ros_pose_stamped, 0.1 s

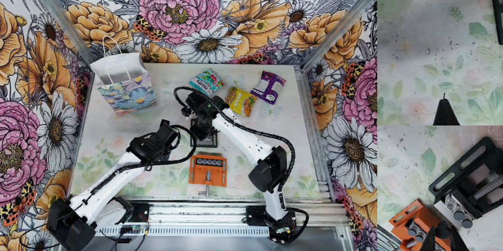R 318 3 114, -6 12 -99, 72 -68 -13, 18. L 246 168 127, 31 4 -95, -22 -97 -11, 0. Camera 58 51 912, 35 0 -94, 4 -100 1
right_pose: {position: {x: 0.3178, y: 0.0031, z: 0.1137}, orientation: {x: -0.916, y: -0.396, z: 0.005, w: 0.070}}
right_gripper: {position: 0.0176}
left_pose: {position: {x: 0.2463, y: 0.1681, z: 0.1275}, orientation: {x: -0.980, y: 0.120, z: -0.151, w: 0.037}}
left_gripper: {position: 0.0000}

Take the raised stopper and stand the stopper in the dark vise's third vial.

right_pose: {position: {x: 0.3209, y: -0.0040, z: 0.0970}, orientation: {x: -0.897, y: -0.441, z: -0.016, w: 0.022}}
right_gripper: {position: 0.0131}
left_pose: {position: {x: 0.2565, y: 0.1720, z: 0.1255}, orientation: {x: -0.986, y: 0.134, z: -0.100, w: 0.000}}
